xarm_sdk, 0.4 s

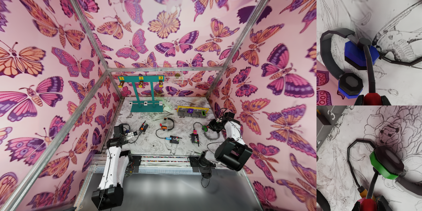R 259 -398 119, 39 20 -90, -68 -60 -43, 17. L 166 357 97, 44 21 -87, -81 -32 -49, 18. Camera -107 35 872, 63 3 -78, 2 -100 -2
right.set_servo_cartesian([259.5, -397.9, 119.2, -154.6, -5.7, -51.3])
right.set_gripper_position(161)
left.set_servo_cartesian([166.4, 356.7, 97.4, -150.5, 1.7, -67.4])
left.set_gripper_position(169)

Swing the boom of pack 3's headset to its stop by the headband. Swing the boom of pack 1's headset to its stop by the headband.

right.set_servo_cartesian([232.5, -397.1, 108.9, -138.3, -17.0, -53.3])
right.set_gripper_position(29)
left.set_servo_cartesian([182.3, 357.2, 108.3, -161.6, 6.4, -68.2])
left.set_gripper_position(49)
